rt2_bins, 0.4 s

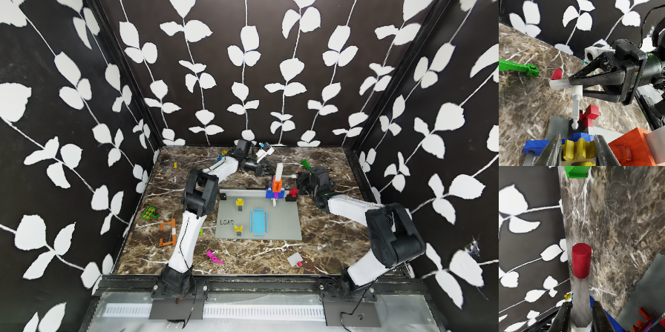R 433 -166 130, 82 25 -51, -53 1 -85, 16. L 442 -57 155, -16 -96 -23, -87 2 49, 28. Camera -124 59 883, 63 0 -77, 1 -100 1

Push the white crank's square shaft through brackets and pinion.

0 123 132 129 127 118 128 255 129 128 130 128 127 129 255
